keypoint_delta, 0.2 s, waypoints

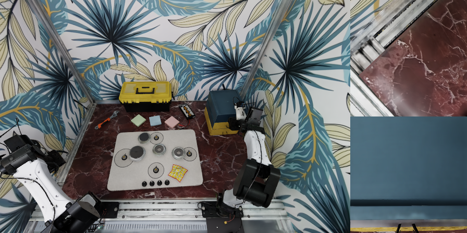R 339 693 526, -6 64 76, 100 -1 9, 49. L -513 660 245, -28 93 26, 68 0 73, 51. Camera 888, 1 78 62, 100 -1 0

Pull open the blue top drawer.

R500500500512500501488500499 L500500500503500504497500497
